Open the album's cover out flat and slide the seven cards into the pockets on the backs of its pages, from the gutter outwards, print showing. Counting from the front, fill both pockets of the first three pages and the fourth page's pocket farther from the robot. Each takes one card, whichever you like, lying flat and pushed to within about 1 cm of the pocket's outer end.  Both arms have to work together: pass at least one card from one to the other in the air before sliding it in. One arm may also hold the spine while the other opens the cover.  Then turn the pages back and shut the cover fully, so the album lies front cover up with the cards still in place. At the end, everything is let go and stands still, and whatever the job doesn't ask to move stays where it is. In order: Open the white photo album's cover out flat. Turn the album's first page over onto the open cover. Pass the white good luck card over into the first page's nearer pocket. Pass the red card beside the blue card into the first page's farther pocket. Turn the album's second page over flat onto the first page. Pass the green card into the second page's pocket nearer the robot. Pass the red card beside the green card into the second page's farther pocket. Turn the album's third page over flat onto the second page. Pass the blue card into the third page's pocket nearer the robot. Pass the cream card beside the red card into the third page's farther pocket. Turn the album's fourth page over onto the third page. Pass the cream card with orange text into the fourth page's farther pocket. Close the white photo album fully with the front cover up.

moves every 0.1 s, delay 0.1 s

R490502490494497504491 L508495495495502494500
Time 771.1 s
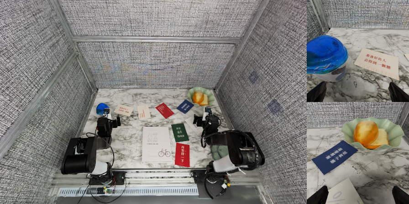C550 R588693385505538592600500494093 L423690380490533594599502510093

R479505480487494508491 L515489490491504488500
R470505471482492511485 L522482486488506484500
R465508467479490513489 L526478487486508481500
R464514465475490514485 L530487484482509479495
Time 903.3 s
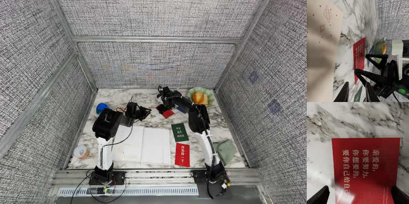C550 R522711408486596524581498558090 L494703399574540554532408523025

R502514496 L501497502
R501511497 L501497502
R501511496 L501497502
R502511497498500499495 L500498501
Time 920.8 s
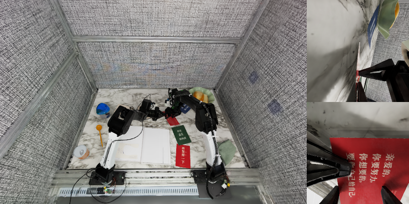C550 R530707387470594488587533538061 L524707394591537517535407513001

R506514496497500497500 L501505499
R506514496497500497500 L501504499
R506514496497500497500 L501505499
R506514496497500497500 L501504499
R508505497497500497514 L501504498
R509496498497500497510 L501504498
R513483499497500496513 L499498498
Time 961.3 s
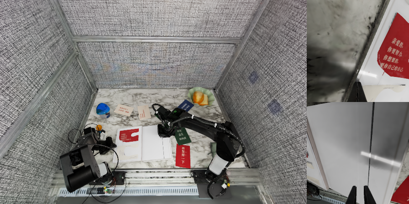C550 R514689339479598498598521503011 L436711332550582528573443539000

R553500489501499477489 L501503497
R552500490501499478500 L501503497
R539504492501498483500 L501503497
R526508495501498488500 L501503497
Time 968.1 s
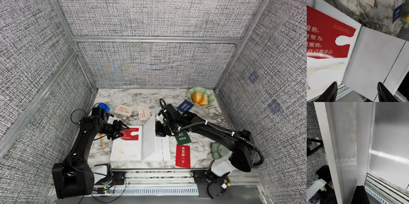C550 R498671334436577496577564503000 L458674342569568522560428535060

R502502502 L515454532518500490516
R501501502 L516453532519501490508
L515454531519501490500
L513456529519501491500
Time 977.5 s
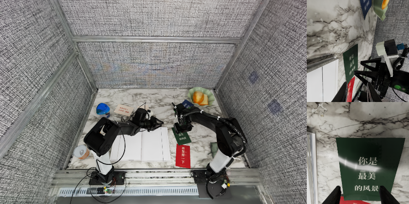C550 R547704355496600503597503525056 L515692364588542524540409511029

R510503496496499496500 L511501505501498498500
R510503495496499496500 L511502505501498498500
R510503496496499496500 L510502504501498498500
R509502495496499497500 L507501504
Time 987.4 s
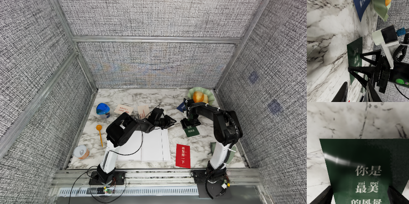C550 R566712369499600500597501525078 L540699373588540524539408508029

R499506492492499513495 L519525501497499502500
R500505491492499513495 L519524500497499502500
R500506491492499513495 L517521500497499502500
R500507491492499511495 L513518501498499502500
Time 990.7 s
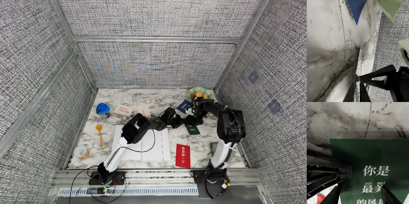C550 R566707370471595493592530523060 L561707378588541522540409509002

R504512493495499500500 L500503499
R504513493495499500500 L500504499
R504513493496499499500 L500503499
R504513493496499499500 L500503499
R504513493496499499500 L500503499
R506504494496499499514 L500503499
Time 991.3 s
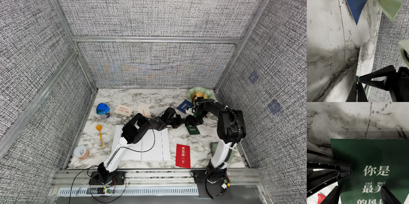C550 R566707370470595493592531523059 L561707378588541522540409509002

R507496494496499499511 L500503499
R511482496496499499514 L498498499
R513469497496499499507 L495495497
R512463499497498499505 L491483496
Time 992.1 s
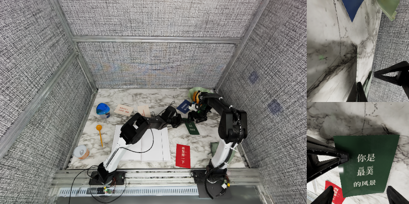C550 R571695370469595491592533520077 L560703377588544520542410511001

R516464476502509514495 L490465500
R513464474502510517495 L486447500503499497500
R512461470502512520494 L480440500503496494500
R512457471503514521500 L475439500503492491500
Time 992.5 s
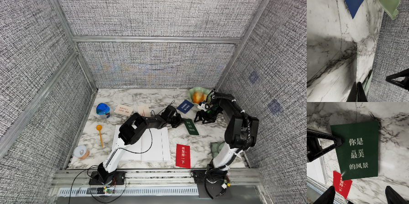C550 R579686365457590498590543508072 L559700375587546519544411512001

R499457473504514522495 L466453502502487488500
R486459474504513523500 L461465505501482486500
R470462478503513523500 L457469507501480484500
R461463482503514523500 L457464509502479482500
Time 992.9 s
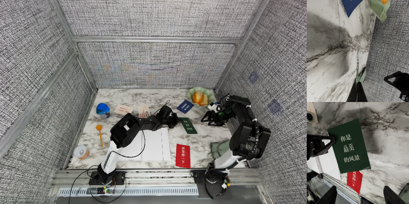C550 R583675357443582510582558495068 L549694372586543526540410518001

R467472489502511518500 L470457511504484483500
R463477495503513518495 L469452512506483482500
R459482501504515519495 L465453510506482481500
R467486502503512516500 L469461507505486484500
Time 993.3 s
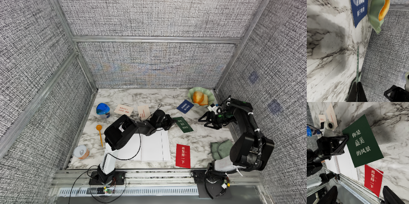C550 R573669353433571519570570486064 L539693371584537539529408525001

R466486509505513516500 L467462508504485484500
R464489515506515518500 L465461508505484483500
R468493512505512515500 L468464506505486485500
R467489516506514516500 L466462506505485484500
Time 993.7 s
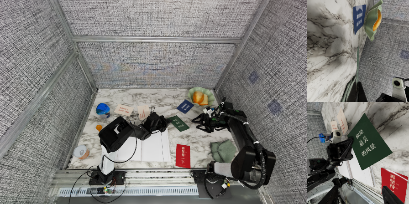C550 R561670351426562527558578478063 L530691371581532550519406529001

R466487523508516517500 L463462506505483483500
R469490519507513515500 L466465505504486484500
R470486521508514515500 L465465505504485484500
R474484527509515514500 L467464506505485484500
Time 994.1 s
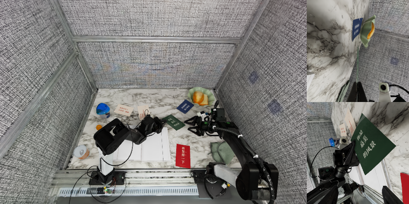C550 R549672352422551537543586471063 L521689371575526560507405531001

R473487523509515513500 L466467503505486485500
R483483521509512510500 L474468504505489487500
R488479522510512509500 L476469505505490488500
R489479521511511508500 L478470504505491488500
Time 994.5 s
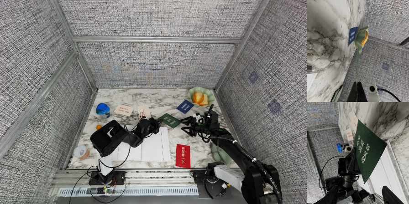C550 R542673355422544544532589467063 L515687371570521568498405532001

R487483515510510508500 L477472502504491489500
R489485513509509507500 L479474502504492489500
R492483514509508506500 L480474502504493490500
R493482513510507506500 L481474502505493490500
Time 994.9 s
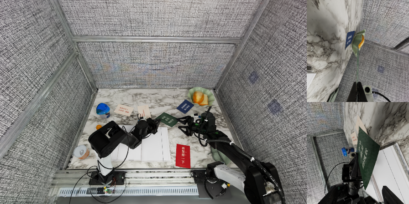C550 R537674356423540550525591467063 L511686370567519572493405532001

R493484512509507505500 L482475502505494491500
R492487510508506505500 L483475501505494491500
R494487510507506505500 L484476502504495491500
R497488510507505504500 L486476501504495492500
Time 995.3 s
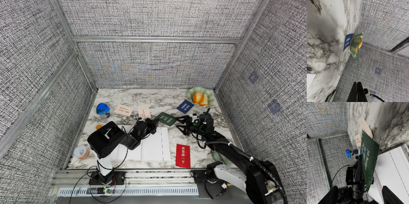C550 R535673357423536553522592468063 L509686370565518574490406531001

R499488509507504503500 L488476502505496492500
R500488507507503502500 L489477501505497493500
R500488506507502501500 L490479500504497493500
R500489505506501501500 L490480500504498494500
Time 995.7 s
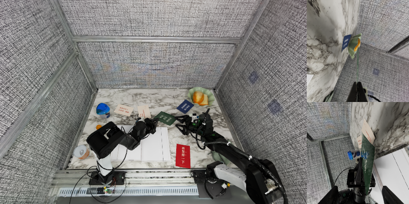C550 R535672358424535555519593468063 L508685371564517575488406531001

R500489504506501501500 L491480501504498494500
R500490504506501501500 L493481501504498494500
R500492503505500501500 L496487501503499496500
R500495501503500501500 L498495499
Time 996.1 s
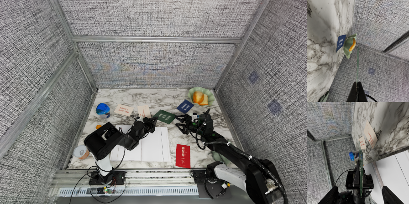C550 R535671359425532557518594471063 L506680371563511577483405528001

R500497500
hold
hold
hold
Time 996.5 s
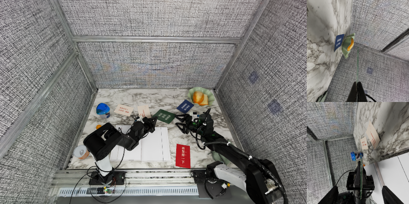C550 R534670360425531558517595473063 L506680371563510577482405527001

R495503502500500499493
R490506505500500499493
R486508508500500499491
R485509511500501499494
R491504510500502500480
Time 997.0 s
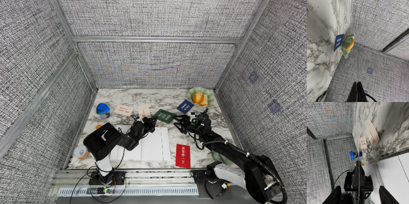C550 R531672360424532557519594473054 L506679371563510577482405527001

R495498508501502501483
R499494507502502501491
R499495505
R499497504
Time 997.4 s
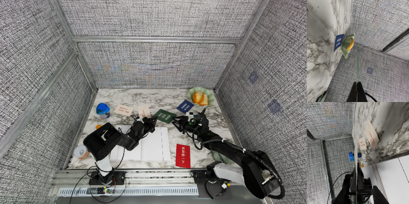C550 R530673361425532558519594473036 L506679371563510577482405527001

R499497504
R498498503499501501481
R498498503500500501481
R499496502500500501489
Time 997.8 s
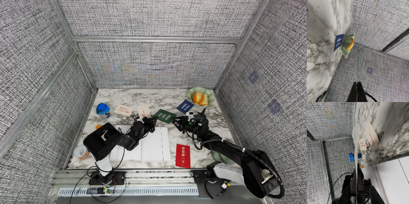C550 R530673362425532558519594472018 L506679371563510577482405527001

R499496502
R500496501
hold
R500500500500500500483
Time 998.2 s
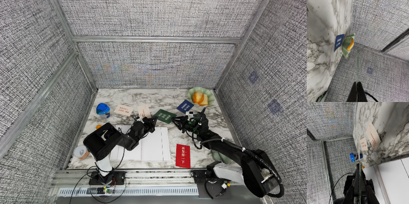C550 R530672362425531558518595473018 L506680371563510577482405527001

R500501499500500500483
R500500500500500500495
hold
hold
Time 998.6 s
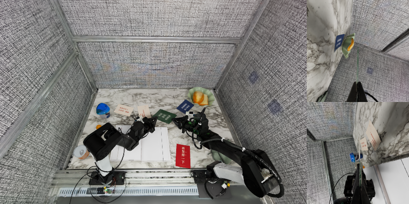C550 R529672362425531558518595473001 L506680371563510577482405527001

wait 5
L500500500500500500520
L500500500500500500520
L500501500500500500515
hold
hold
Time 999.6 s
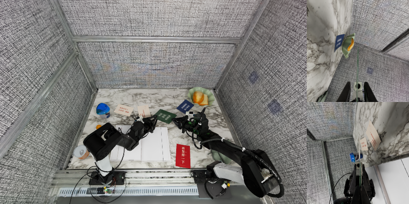C550 R529672362425531558518595473001 L506680371563510577482405527020

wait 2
L491499489
L481498477
L477495472
R496502492500496499500 L474484478500503503500
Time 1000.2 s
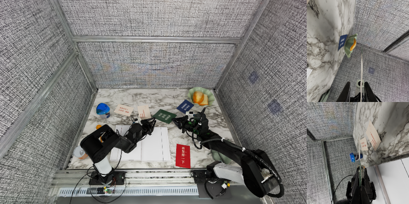C550 R529672362425531558518595473001 L501681366563512577484406529021

R491504485501492498500 L472478485498505508500
R489505481501490498500 L473482489496507511500
R486507476500488498500 L474493485492510516494
R486509472499487498500 L475509482486513521494
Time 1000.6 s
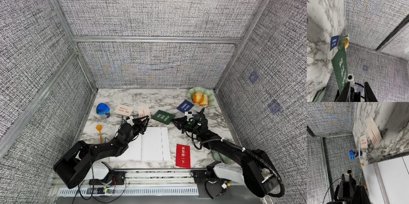C550 R527672360422530554521595477001 L489668362562510577486404524019

R488511473499487498500 L479512483486513520500
R488514471498487497500 L478508480487514519495
R488516470498486496500 L475513477486516520495
R489515471498487497500 L478514478487514517500
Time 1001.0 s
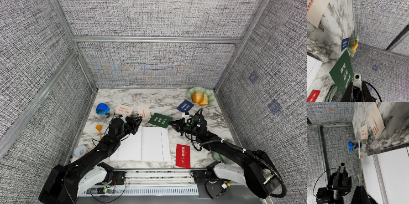C550 R522672354416531545525595482001 L478667359563528572505406533011

R489515471498487497500 L476513476488515516500
R489516470498487496500 L475516473488516516500
R490514471498488497500 L476513476490515514500
R490515471498487497500 L475512475491516514495
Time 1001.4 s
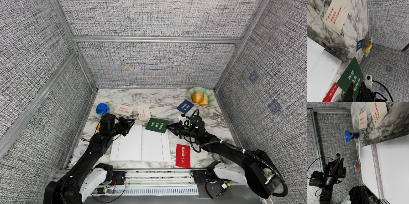C550 R519674348412532536528595485001 L467670356562543565520411540011

R490515470498486496500 L475513473491518514495
R490515472498487496500 L477512476492516512500
R490516471498487496500 L479517475491517513500
R489515471498487496500 L479521474491517513500
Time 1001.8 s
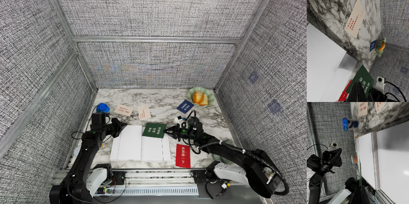C550 R515675341409533526532594491001 L456674352559557557536418545001

R491515473497488496500 L481518478492515511500
R490516473497487496500 L481521479493515511500
R490516473497487496500 L481523479494516512500
R490515474497488496500 L482521483495514511500
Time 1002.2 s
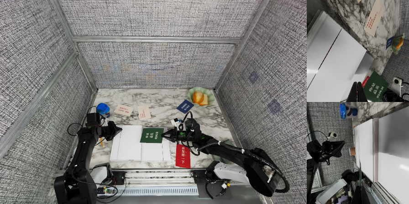C550 R510677334407535514535594496001 L447683346556570544552429547001

R490512473498487496500 L478523484494513512500
R489511473498487497500 L475524485494513514500
R490510476498488497500 L476522487494512513500
R494507483498491498500 L485527490496509509500
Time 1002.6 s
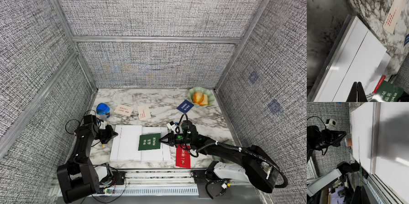C550 R507680327407538503538593500001 L439691342550580534565440546001

R498504490499495498500 L494532494498507505500
R500502494499497499500 L498533496499504502500
R500502494498497499500 L499532497498503500500
R500502495498498499500 L497526501
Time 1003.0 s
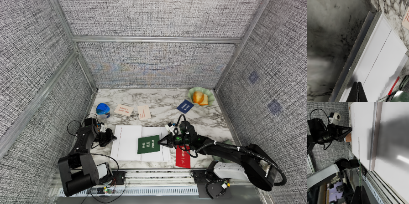C550 R506680326408538501538592502001 L437701340548582530570443543001

R500502495498498499500 L497524501
R500502496 L498517500
R500505497 L499514500
R500507498 L499513499
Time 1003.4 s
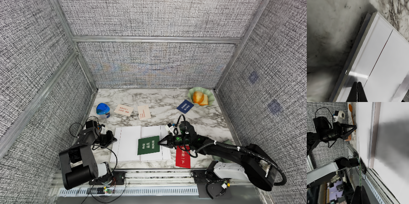C550 R506681325408539499539592501001 L436706341548582531571443542001

R500508499 L500515498
R500510499 L501512496
R500510499 L502508495497500499500
R501512498 L502507494496500499500
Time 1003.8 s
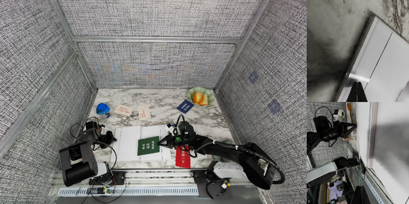C550 R506682325408539498539592501001 L435708342547582532571443541001

R502513498 L502508492495500499500
R502513498 L502509491495500499500
R502510499 L502509491495500499500
R502507499 L502509491495500499500
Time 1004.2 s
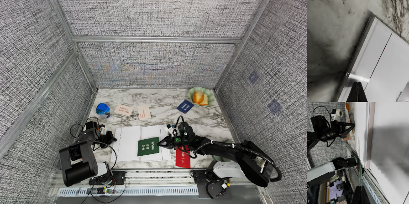C550 R506685325408539498539592501001 L435709342547582532571443541001

R502505499 L502509491495500500500
R502505498 L502509492495500500500
R503506498 L502509491495500500500
R502505498 L502509492495500499500
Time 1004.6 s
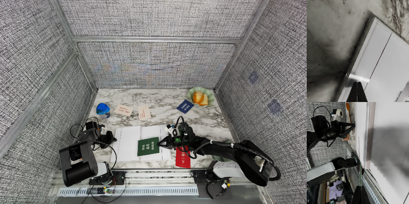C550 R506685325408539498539592501001 L435709342548582532571443541001

R501503499 L502509492495500499500
L502509492495500499500
L502509492495500500500
L502509491495500500500
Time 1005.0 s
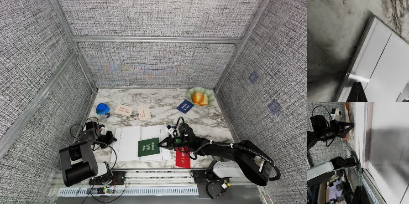C550 R506686324408539498538592502001 L435709342548582532571443541001

L502509491495500500500
L502509492495500499500
L502508492495500499500
L502508492495500499500
R500507499 L502509491495500499500
R499513497 L502509491495500500500
R499515498 L502509491494500500500
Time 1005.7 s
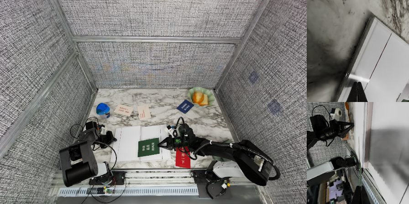C550 R506688323408539497539592501001 L435709342548582533571442541001

R499510501 L503508492495501499500
R500507502 L502508492495500499500
R500506501 L502508492495500499500
R499506502 L503508492495501499500
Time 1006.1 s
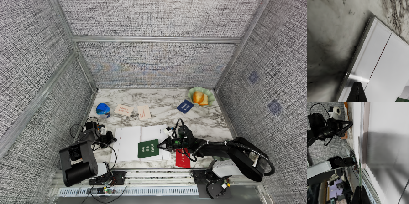C550 R505690323407537497537593502001 L435709342548582533571442541001

R497506503 L503508492495501499500
R495506503 L503508492495501499500
R494506502 L503508492495501499500
R495505503499501497500 L503508492495501499500
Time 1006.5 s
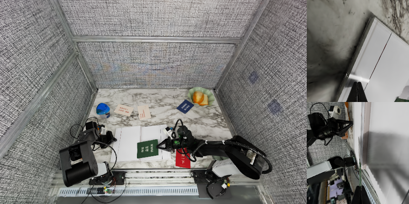C550 R504690323407536497536593502001 L435709342548582533570442541001

R494505504499502497500 L503508492495501499500
R493505504499502497500 L503508492495501499500
R494504504499502497500 L503508492495501499500
R495504505499502497500 L503508492495501499500
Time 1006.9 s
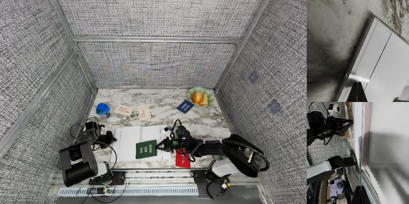C550 R502690322407536496536593502001 L435709342548582533570442541001

R495503505499502497500 L503508492495501499500
R496503505499502497500 L503508492495501499500
R497503505500503497500 L503508492495501499500
R499504505500503497500 L503508492495501499500
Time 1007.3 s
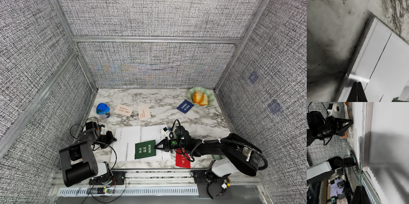C550 R501691322407537495537593501001 L435709342548582533570442541001

R499504505500502498500 L503508492495501499500
R500504505500502498500 L503508492495501500500
R500504505500502498500 L503508492495501500500
R500503505500502497500 L502508492495500499500
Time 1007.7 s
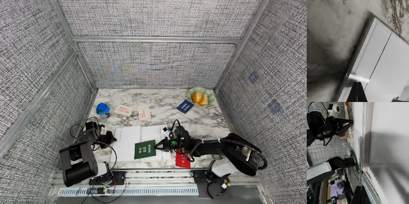C550 R501691323407537496537593501001 L435709342548581533570442541001

R500503504500502497500 L502508492495500499500
R501504503 L502508492495500499500
R502504501 L503508492495501499500
R502503500 L503508492495501500500
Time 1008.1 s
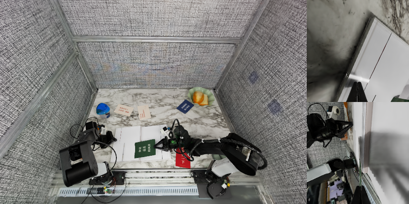C550 R500691324407538497538593501001 L435709342548581533570442541001

R502503500 L503508492495501499500
R502503500 L502508492495500499500
R502503500 L502508492495500499500
R502503500 L503508492495501500500
R502503500 L503508492495501499500
R502503500 L502508492495501499500
R502503500 L502508492495500500500
R501503500 L503508492495501500500
